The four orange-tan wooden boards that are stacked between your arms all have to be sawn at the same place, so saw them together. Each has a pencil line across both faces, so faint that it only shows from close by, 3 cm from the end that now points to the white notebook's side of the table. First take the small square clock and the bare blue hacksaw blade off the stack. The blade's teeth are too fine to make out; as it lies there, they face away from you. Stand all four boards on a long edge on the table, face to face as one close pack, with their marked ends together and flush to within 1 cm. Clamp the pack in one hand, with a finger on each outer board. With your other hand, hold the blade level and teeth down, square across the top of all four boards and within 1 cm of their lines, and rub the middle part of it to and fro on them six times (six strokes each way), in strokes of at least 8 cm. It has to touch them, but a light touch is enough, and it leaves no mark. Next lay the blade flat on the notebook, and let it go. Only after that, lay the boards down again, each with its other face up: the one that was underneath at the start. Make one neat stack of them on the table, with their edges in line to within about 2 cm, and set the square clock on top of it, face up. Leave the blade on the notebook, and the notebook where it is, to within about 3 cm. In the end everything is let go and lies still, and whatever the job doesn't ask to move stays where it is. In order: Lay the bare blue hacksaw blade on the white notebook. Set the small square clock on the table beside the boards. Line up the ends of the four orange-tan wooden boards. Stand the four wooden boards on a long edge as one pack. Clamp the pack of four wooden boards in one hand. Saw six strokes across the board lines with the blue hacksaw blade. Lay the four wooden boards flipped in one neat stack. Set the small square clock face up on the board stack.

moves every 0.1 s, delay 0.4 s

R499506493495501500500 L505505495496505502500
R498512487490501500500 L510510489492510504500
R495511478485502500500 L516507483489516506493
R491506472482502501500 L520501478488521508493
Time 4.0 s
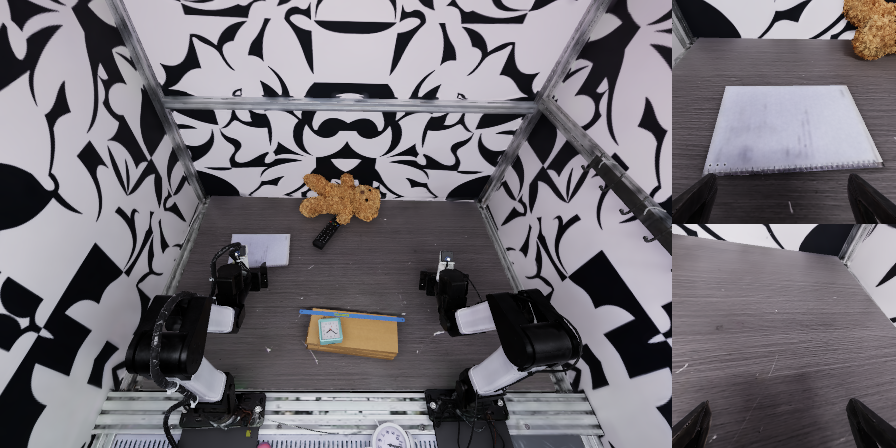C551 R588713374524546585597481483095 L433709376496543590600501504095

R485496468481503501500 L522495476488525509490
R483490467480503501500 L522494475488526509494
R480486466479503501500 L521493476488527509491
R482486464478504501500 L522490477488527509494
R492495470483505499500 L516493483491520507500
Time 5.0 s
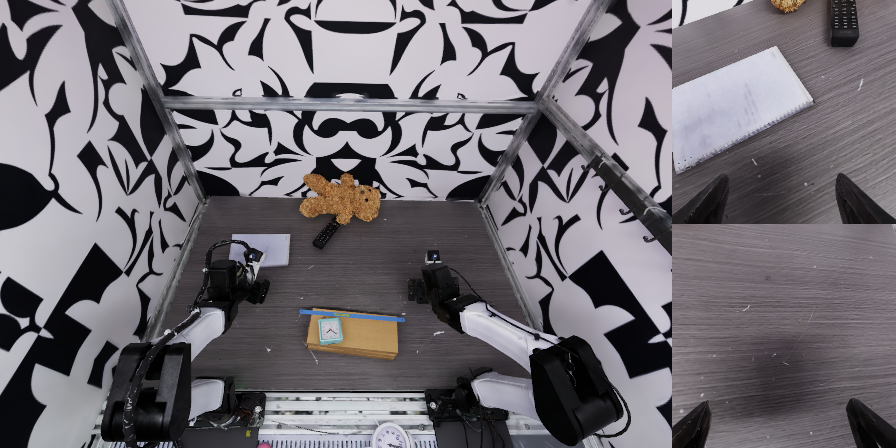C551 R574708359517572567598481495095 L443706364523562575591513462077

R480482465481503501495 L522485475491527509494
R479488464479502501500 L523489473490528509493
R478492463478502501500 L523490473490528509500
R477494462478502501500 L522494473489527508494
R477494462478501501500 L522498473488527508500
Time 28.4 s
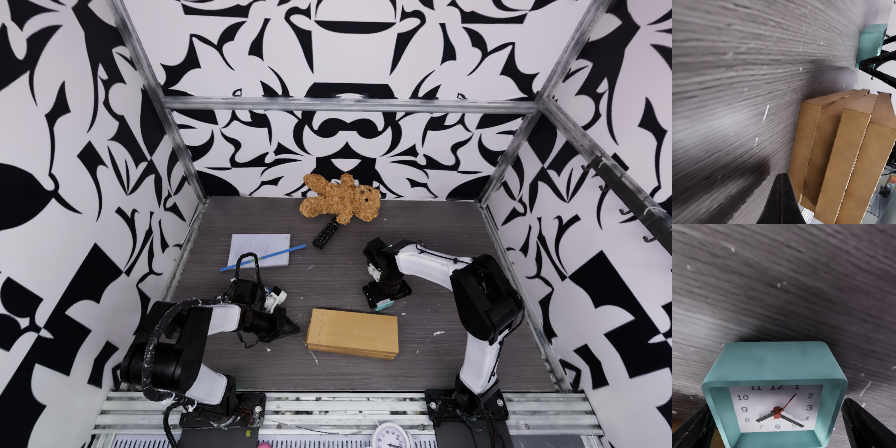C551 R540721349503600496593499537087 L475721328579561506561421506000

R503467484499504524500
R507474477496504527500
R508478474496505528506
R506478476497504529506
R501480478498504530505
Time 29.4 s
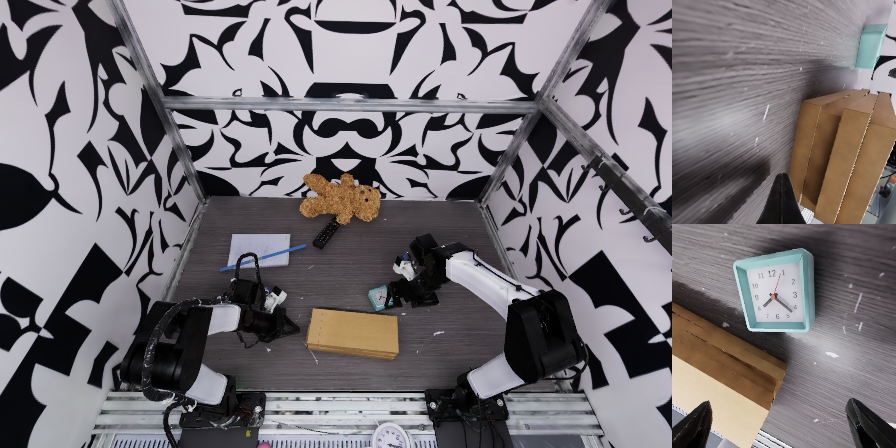C551 R548705338462592492590538522094 L475721328579561506561421506000

R489490484503505532500
R486493487503506532500
R483496487503505528500
R482496490503504524500
R483494494504503519500
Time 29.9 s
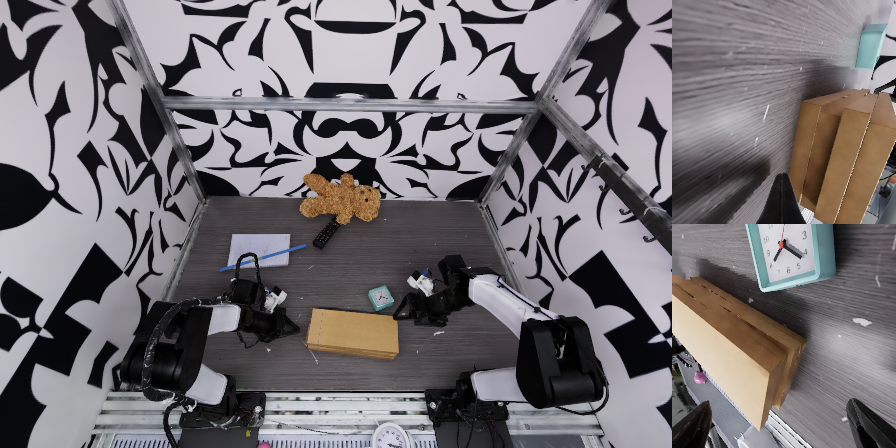C551 R550706328434575493575566510094 L475721328579561506561421506000

R486493499504503516500
R489493500503503512500
R492493500502502509500
R493493498501501507500
R494494496500500506500
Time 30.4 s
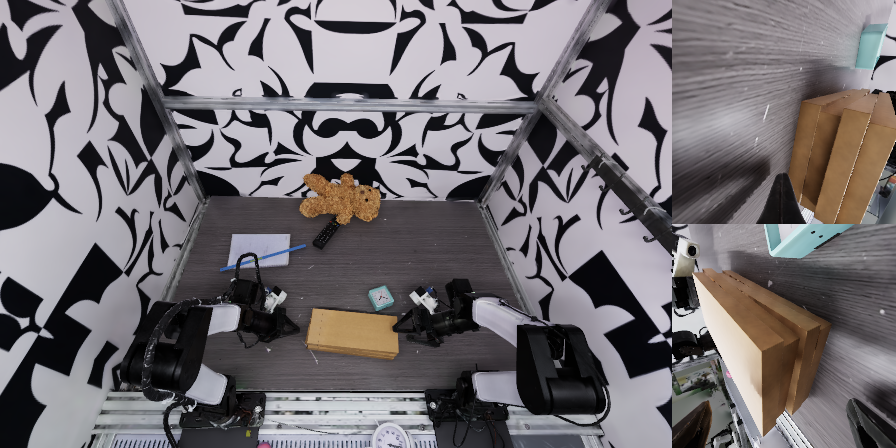C551 R547710321418558497558582503094 L475721328579561506561421506000

R494495494499500506500
R494496494498500506500
R494494496499500505500
R495492498500500505500
R495491500501500505500
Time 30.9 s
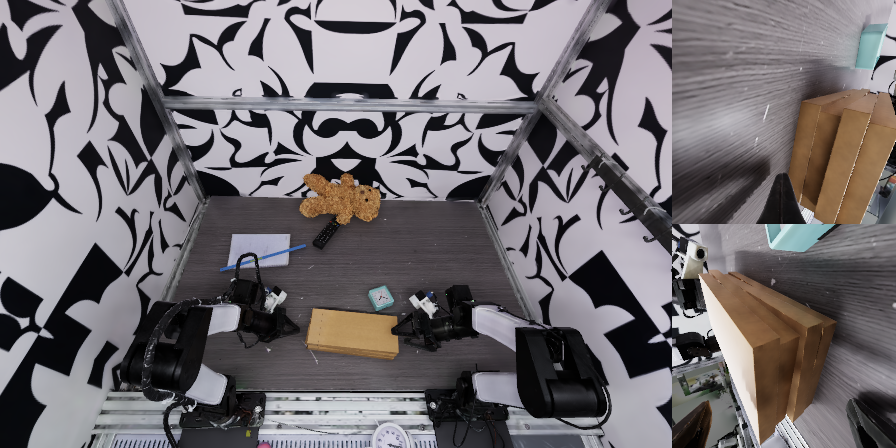C551 R546711319415553499553585502094 L475721328579561506561421506000

R495491500501500505500
R495492500501499505500
R495492500500499505500
R496493500500499504500
R497494500
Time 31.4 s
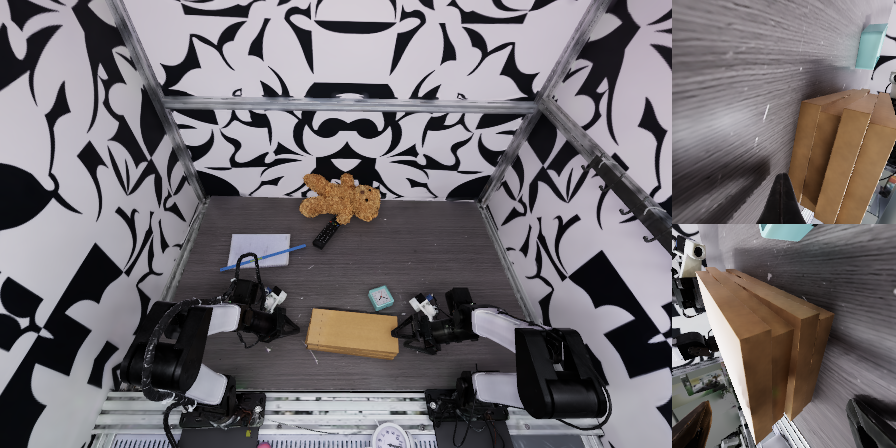C551 R546712318415552499552585500094 L475721328579561506561421506000

R498496500
R499497501
hold
hold
R500499502
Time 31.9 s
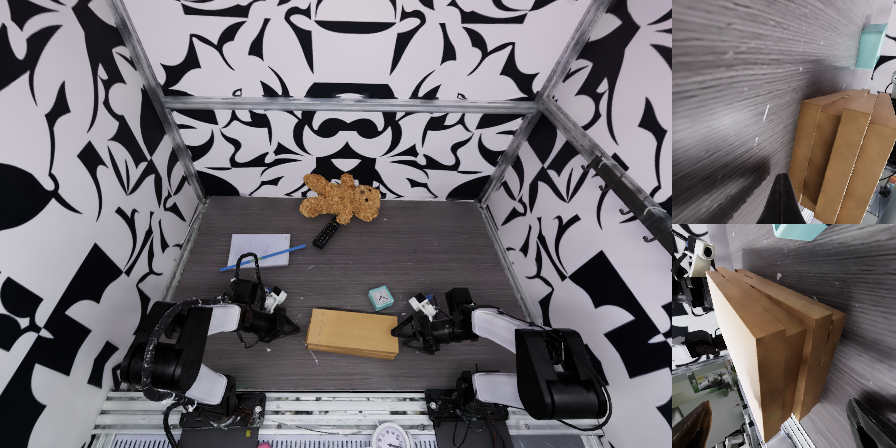C551 R545710318413549499549587500094 L475721328579561506561421506000

hold
hold
hold
hold
hold
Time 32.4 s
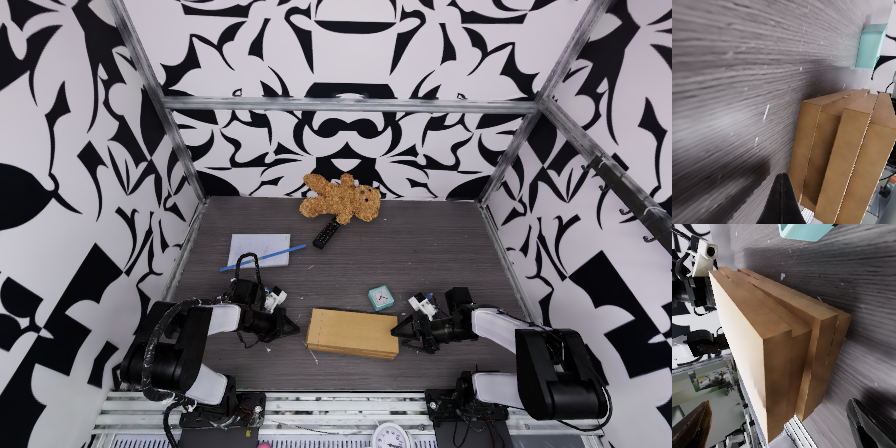C551 R544710318412548499548588501094 L475721328579561506561421506000

hold
R498502500 L502502500
R495503501 L504504500
R491504501 L507507499
R488505502 L510509500
R487507502 L512509501
R488509502500503499500 L513507503
R492510504500504498500 L511505506
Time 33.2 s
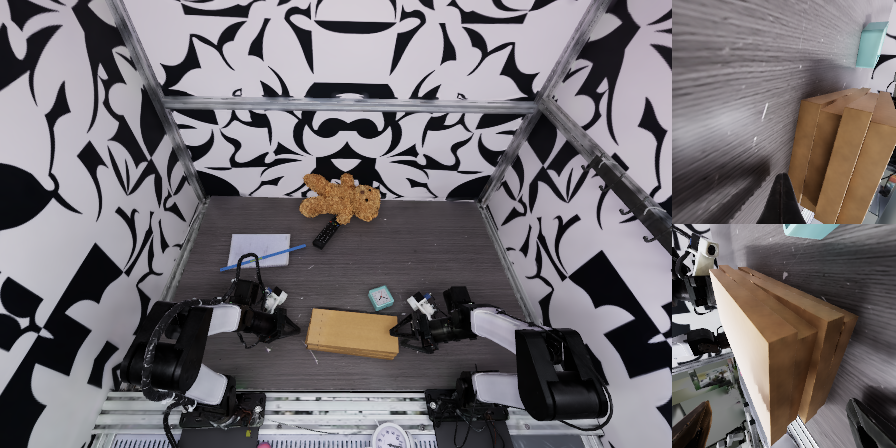C551 R543710318412548498548588501094 L475721327579561505561421506000

R495510505501504498500 L509505508501497502500
R497507506502503498500 L504505507501497502500
R498505505502502499500 L502505506500497502500
R496501504504500501500 L502504502500499501500
R494497504506499504500 L503503499500501500500
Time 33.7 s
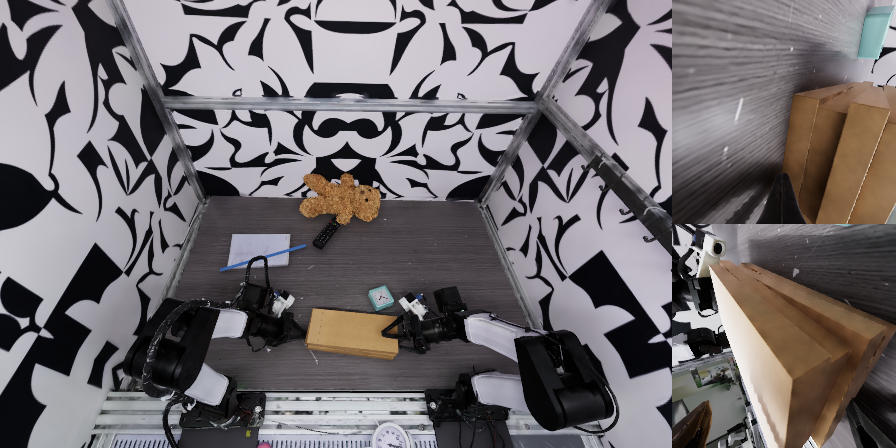C551 R538710318412547496547588500094 L480723325580560503560420505000

R490489504508496507500 L505503495499503500500
R486482504511494511500 L506502490497504499500
R483475504513492514500 L507502487496505498500
R480468504515490517500 L508501484495506498500
R479461504517489519500 L508501484495506497500
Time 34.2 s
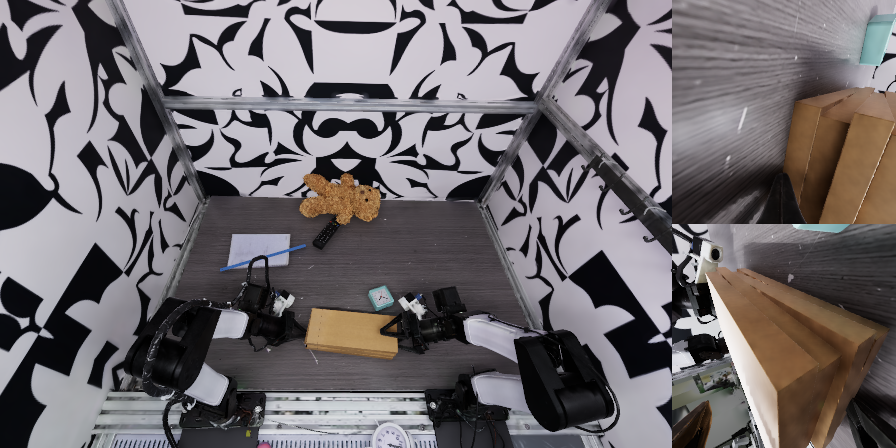C551 R537711319412548497548588497094 L481723326579561505561421507000

R477455504518488522500 L508501484495506497500
R478450504518487522500 L508501484495506497500
R478444503518487523500 L507501484495506497500
R478440502517487523500 L507501484494506497500
R477438502516487523500 L507501484494505497500
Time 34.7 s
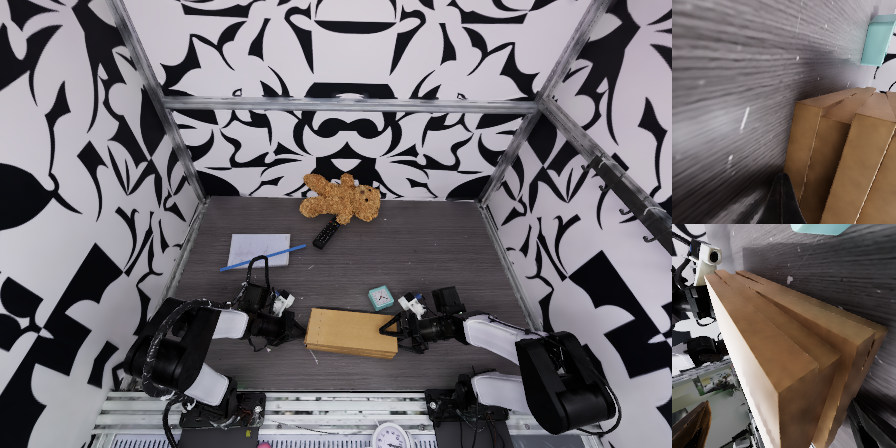C551 R537711319413549498549587496095 L480723326579562505561421507000

R477441503515487522500 L507500484494505497500
R478443503514487522500 L507500484493505497500
R477443502514486522500 L507500484493505497500
R478442502514486521500 L507500484493505497500
R478445501514487521500 L507500484493505497500
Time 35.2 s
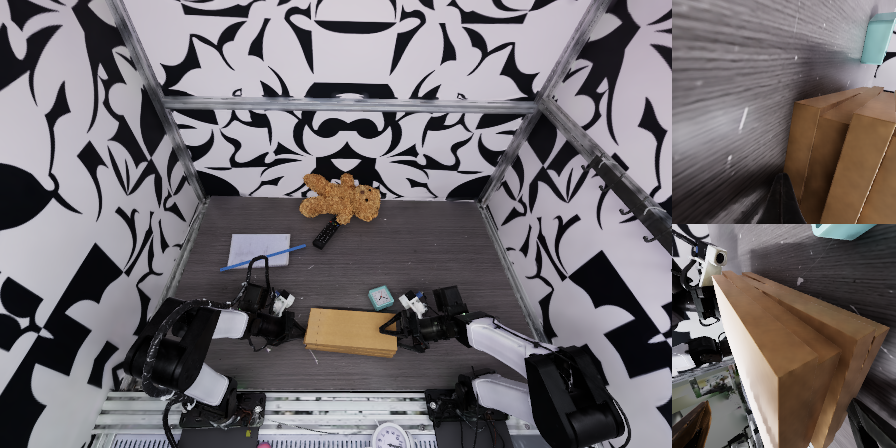C551 R537708319413550500550587498095 L480723326579562505561421506000

R478446500514487521500 L507500484493505497500
R478449499513487521500 L507500484494505497500
R479451500513487520500 L507500484494505497500
R479453500513487520500 L507500484493505497500
R479455500513487520500 L507500484493505497500
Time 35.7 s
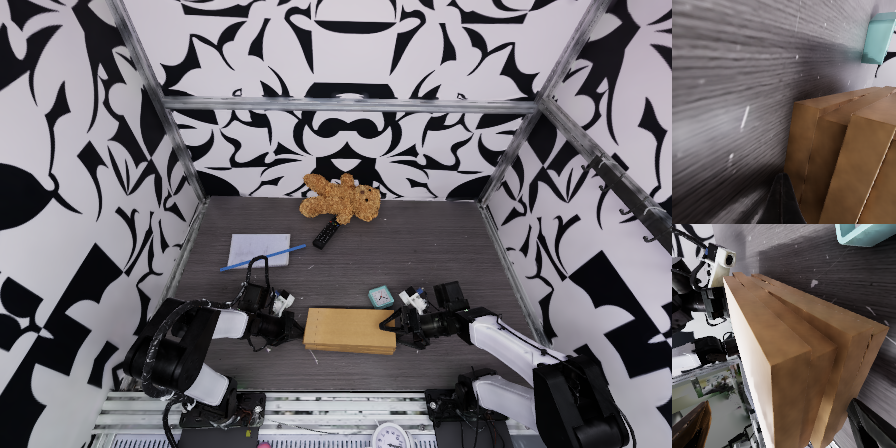C551 R536704320413550500550587498095 L480723326578562505562421506000

R480456500513487520500 L507500485493505497500
R480457500513487520500 L507500485493505496500
R480457500513487520500 L508500485493504496500
R480457500513487520500 L508500485493504496500
R480457500513487520500 L508500485493504496500
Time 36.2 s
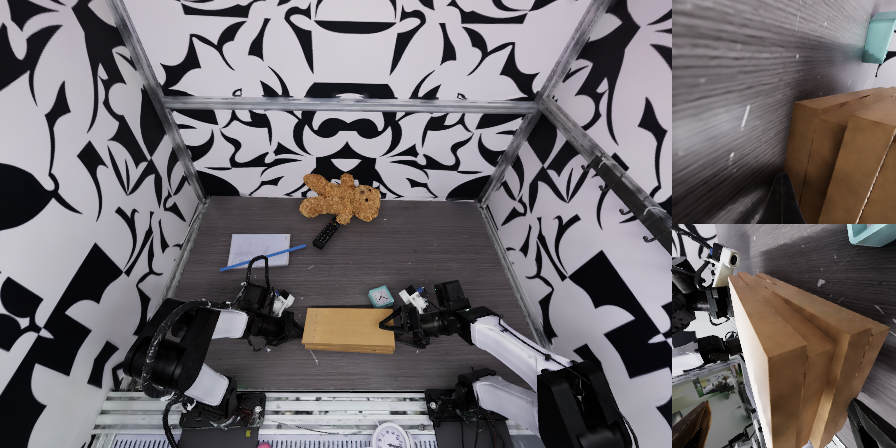C551 R536702320413550500550587498095 L480723326578562505562422506000

R480458500513487520500 L508500485493504496500
R480458500513487520500 L508500485493504496500
R480458500513487520500 L508500485493504496500
R480458500513487520500 L508500485493504496500
R480458500513487520500 L508500485493504496500
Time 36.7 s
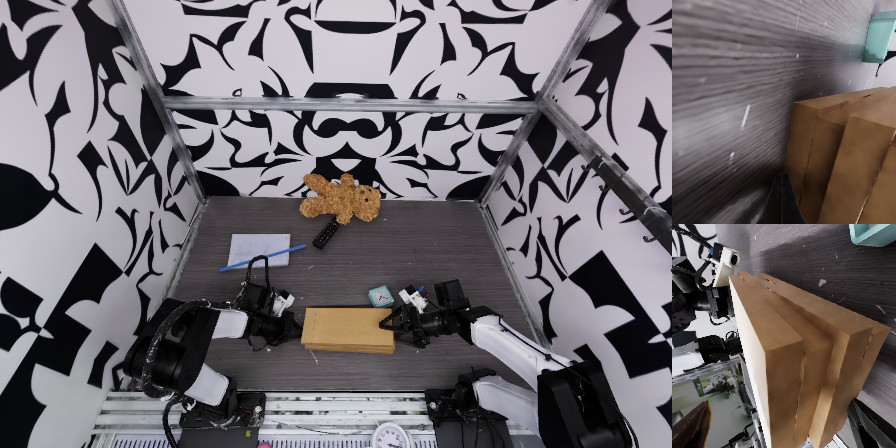C551 R536702320413550500550587498095 L480723326578562504562422506000

R480457504512487521500 L508500485493504496500
R480457507511486521500 L508500485493504496500
R479457516509485521500 L508500485493504496500
R479457523508483523500 L508500485493504496500
R477457530507483524500 L508500485493504496500
R475457531505483526500 L508500485493504496500
R471458528502483526500 L508500485494504496500
R469459526499484527500 L508500485494504496500
R466460521497485527500 L508500485494505496500
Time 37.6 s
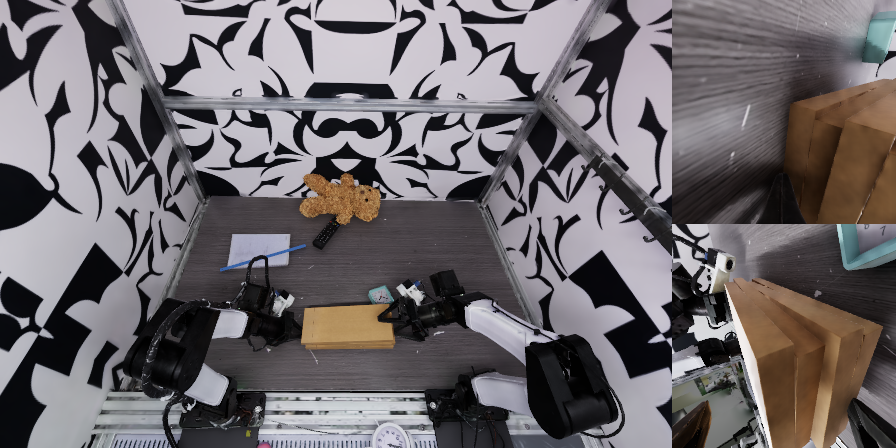C551 R536702325415552495552585496095 L480723326578562504562422506000

R465461515495486526500 L508500485494505496500
R468462501493488526500 L508500486494505496500
R471466491492490524500 L508500487495505497500
R474470485490491522500 L507500489497504497500
R477477483489493519500 L507500491498504497500
